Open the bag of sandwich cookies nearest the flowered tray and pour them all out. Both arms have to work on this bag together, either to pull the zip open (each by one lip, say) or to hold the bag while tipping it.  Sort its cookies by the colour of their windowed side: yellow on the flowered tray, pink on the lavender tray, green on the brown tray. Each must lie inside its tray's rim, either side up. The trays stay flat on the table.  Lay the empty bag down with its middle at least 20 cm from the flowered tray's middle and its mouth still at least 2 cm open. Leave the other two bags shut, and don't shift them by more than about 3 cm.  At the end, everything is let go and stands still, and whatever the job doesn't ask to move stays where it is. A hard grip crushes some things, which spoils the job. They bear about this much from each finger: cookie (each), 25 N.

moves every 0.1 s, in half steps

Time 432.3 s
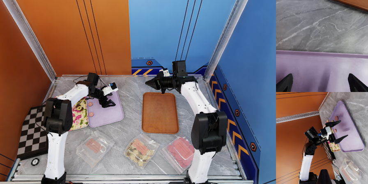C550 R510656397414539533533592478000 L458707410562576520531499405088

L509506498498506491500
L506506501500504493500
L503502500499502496500
hold
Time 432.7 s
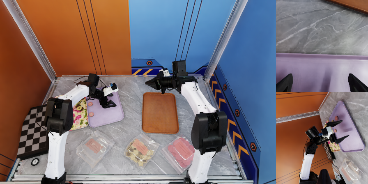C550 R510656397414539533533592478000 L460708410565574518530497405088

L498496501
hold
hold
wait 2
L505520496500502500500
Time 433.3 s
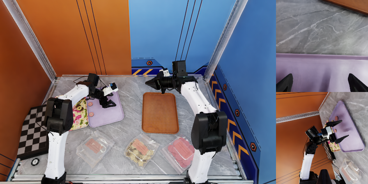C550 R510656397414539533533592478000 L460708410565574518530498404088

L510538493500506500500
L510550490
L508562487
L513554488
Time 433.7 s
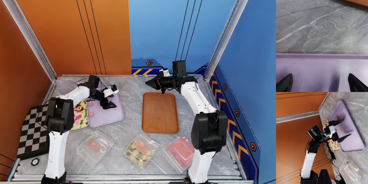C550 R510656397414539533533592478000 L460712410566573518528498404088

L522538493
L529522496
L532516499
L540512493497504500500
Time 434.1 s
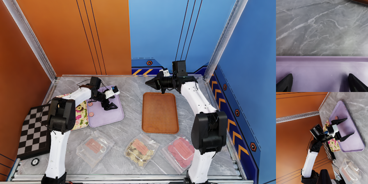C550 R510656397414539533533592478000 L462715411566573518527499404088

L543508491497506500500
L551508482497510500500
L559508479496514498500
L567508473496516498500
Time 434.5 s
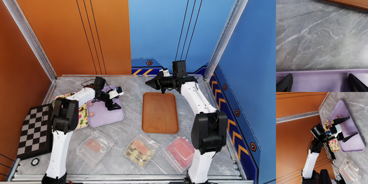C550 R510656397414539533533592478000 L469715410567572516522500403088

L572510469493520498500
L576510461493522498500
L576510458493524498500
L574512455492524499500
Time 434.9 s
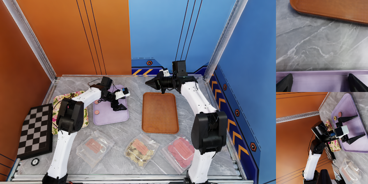C550 R510656397414539533533592478000 L479715408570571510513501401088

L572512456492524499500
L568512457492524499500
L564512455492524499500
L558514457492520499500
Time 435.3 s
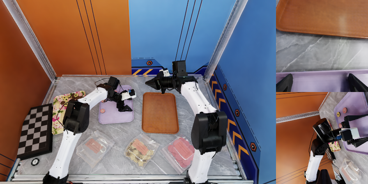C550 R510656397414539533533592478000 L489715405571570502502502400088

L553514461490516500500
L542514466490512500500
L534512472491508502500
L521514474491504502500
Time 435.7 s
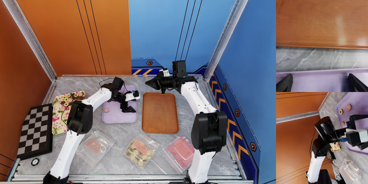C550 R510656397414539533533592478000 L495715403572569499497501400088

L513512478491502502500
L497508480491502502500
L481502482491502502500
L477478479491502502500
